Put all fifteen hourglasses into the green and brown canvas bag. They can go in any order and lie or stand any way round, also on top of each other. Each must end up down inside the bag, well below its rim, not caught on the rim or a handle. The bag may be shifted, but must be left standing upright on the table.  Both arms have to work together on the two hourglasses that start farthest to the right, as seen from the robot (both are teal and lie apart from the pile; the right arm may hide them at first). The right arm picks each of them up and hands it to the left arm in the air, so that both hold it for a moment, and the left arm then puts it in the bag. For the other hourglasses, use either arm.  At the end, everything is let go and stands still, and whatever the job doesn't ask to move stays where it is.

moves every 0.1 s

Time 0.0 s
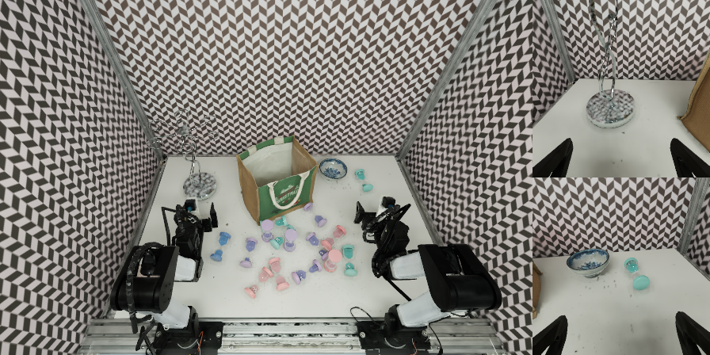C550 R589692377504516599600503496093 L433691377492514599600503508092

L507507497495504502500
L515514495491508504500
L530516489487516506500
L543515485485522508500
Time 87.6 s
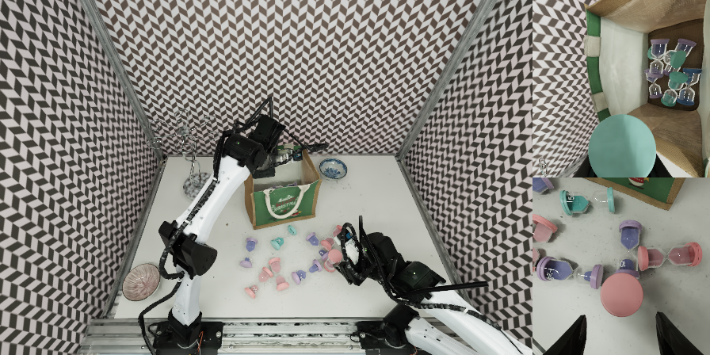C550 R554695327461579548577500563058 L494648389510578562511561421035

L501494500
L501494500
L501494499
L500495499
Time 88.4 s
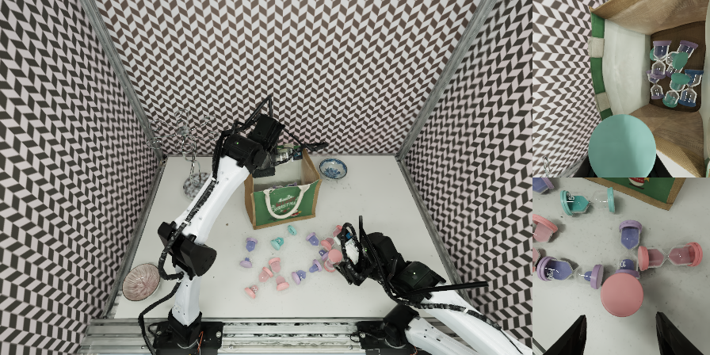C550 R554695327461579547577500563058 L494647389511577563512562422035

hold
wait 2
R496500504502498501500 L509506503498501498490
R493502507503497501500 L517511505496503496490
R489510511503495501500 L525532512489503493490
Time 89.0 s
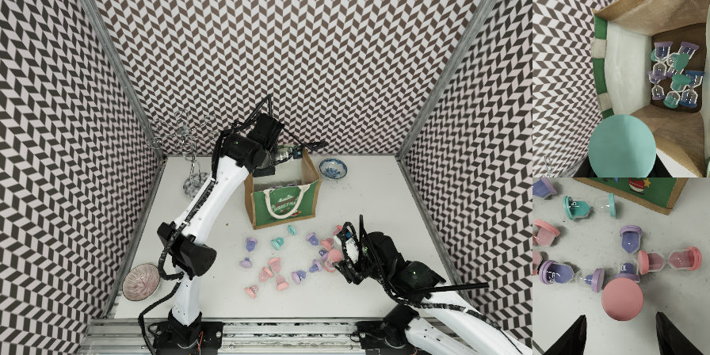C550 R552694328459577549577501564058 L495646390513576564512562423035

R487520514502493500500 L530556519482502492490
R489530513500493499500 L522579520475499494490
R490532511500492499500 L508590516470497496490
R491526508501493499500 L497581508471494497490
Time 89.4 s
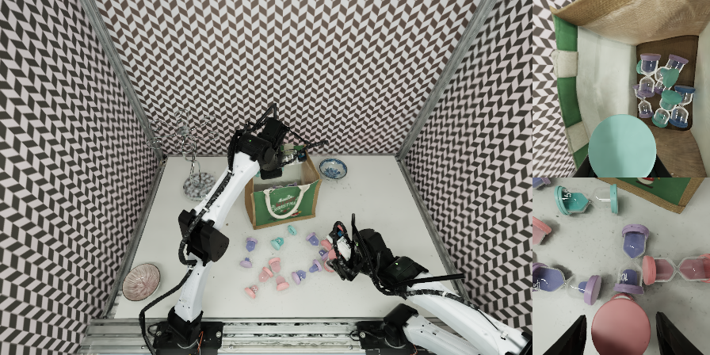C550 R550702331458579545574501567058 L501662396517584551514549414035

R492522506501494500500 L494567502474493497490
R495516504501495500500 L497560494476494499490
R498515501500496499500 L500562488476495501490
R500512499499497499500 L501566484475496502490
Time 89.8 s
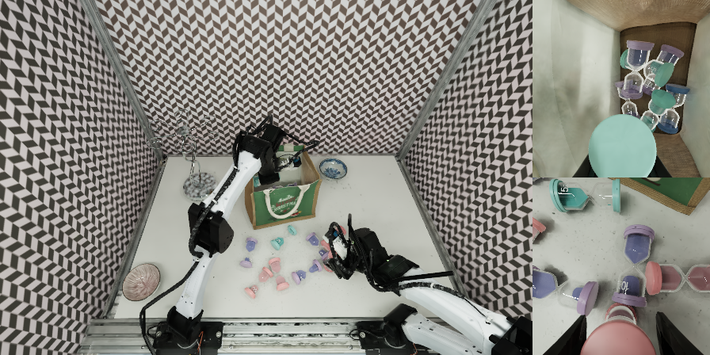C550 R548706334456579544571501570058 L498679397514593534520531407035

R500510497 L499568481474496503490
R501510496 L498563482476496503490
R501510495 L496558482477496503490
R502510494 L496546484481497502490
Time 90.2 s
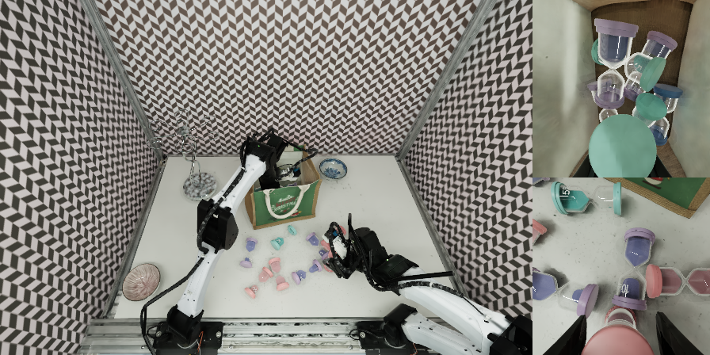C550 R548706334456578544571501570058 L498692395511597520521518404035

R502510494498499498500 L496536486484497501490
R502509495498499498460 L497525488488497500518
R501506497499499499460 L497521489490497500518
R500503498500499499478 L498521489490498501515
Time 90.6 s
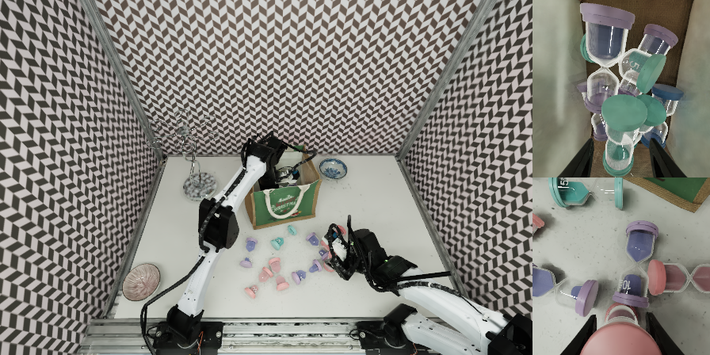C550 R549708333456579543570501571040 L498696394511598516522513403052

R500503498499500499479 L497520489490498501500
R501503498499500499479 L498518490491498501500
R502503498 L498518490491498501500
R504501496497501498490 L499511493494499500500
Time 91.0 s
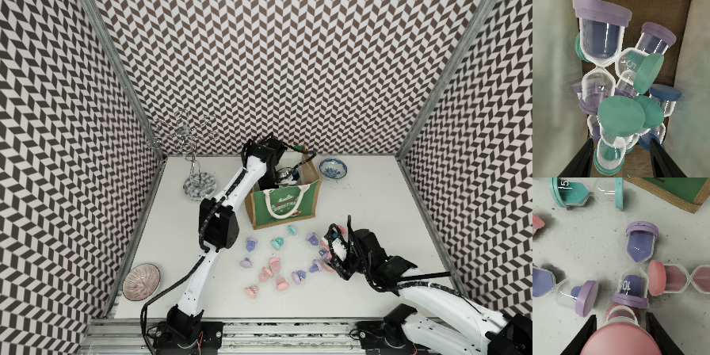C550 R548708334456579543570500571040 L498698393511599513523510403052

R505499493496500497490 L500503498498500500500
R507487491494501497490 L502483504505500498500
R509475489493501496490 L505466508510501496500
R507457494493504497490 L505451509514500493500
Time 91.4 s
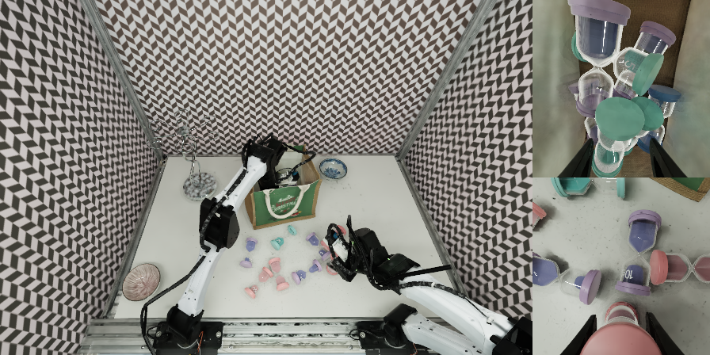C550 R550706331459583538570502571040 L498698394512598513523510403052

R503441502495506499490 L505436510518499491500
R499434514496508500490 L502427506518497489500
R497436520496510500490 L500424503518495488500
R494442526496510500490 L496427496514490487500
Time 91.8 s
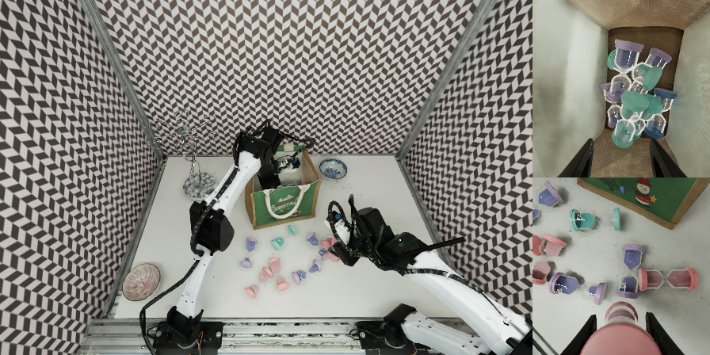C550 R548686336460584538574504568040 L499680395520594528528522406052

R493444530497511500490 L493431491511486486500
R490442534500511502490 L490433477507481486500
R488442537501511503490 L488433464505477485500
R486444537502510504490 L488446442500475488500
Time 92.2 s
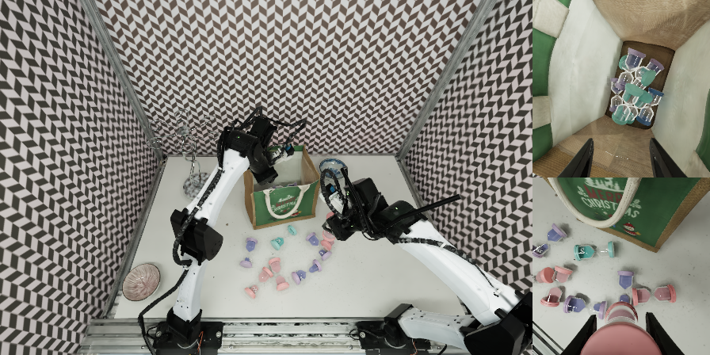C550 R542670348462584540578506562040 L495663388525590536547522414052

R485446537502510504490 L490459428497475491500
R484448537503510505490 L495487419493478496500
R482450536503510505490 L496510419490481500500
R478454534503510507490 L493535427486483504500
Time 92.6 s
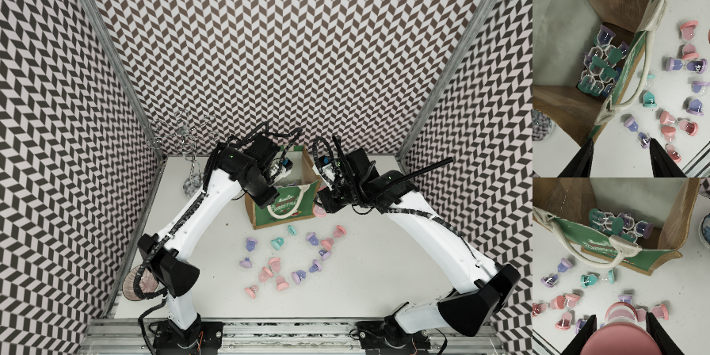C550 R535656361462581545583508556040 L494660359522593529561510422052

R474456534503510508490 L494547435486484505500
R465462530501510510490 L495556443486485505505
R459465529500510511490 L497559447487486505505
R454473524499510512490 L498559452489488505500
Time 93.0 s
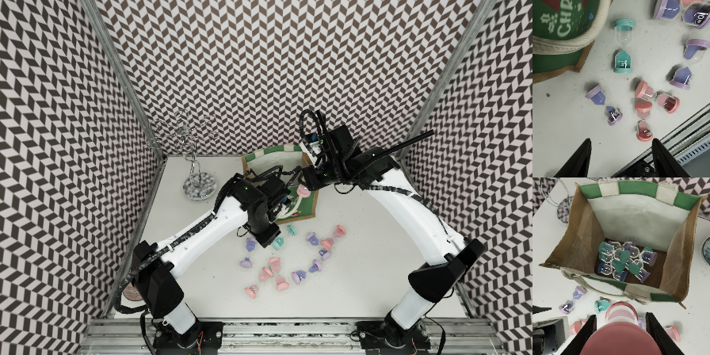C550 R523646372459577548585515550040 L491681337508599510569501428057

R453478521499509513490 L500560453489489504500
R459483515499508512490 L500553459491491504500
R465484512500507511490 L499546464492492503500
R477484509501506509490 L500530476496495501500
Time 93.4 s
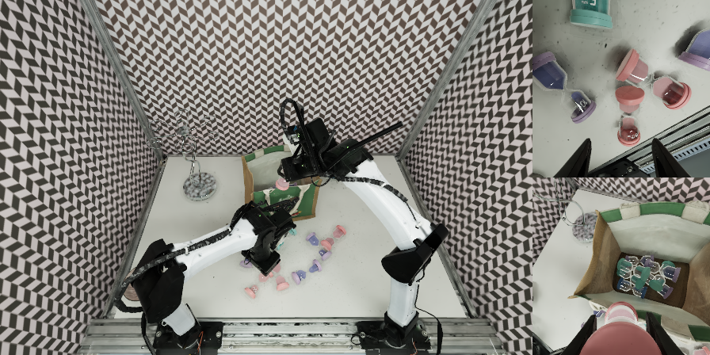C550 R508645377454575547586524545040 L489700323499600497574498433057

R484484507502505507490 L499520483498497501500
R493484505503504505490 L500509492
R496485504503503504490 L500504496
R498486502503503503490 L500501498
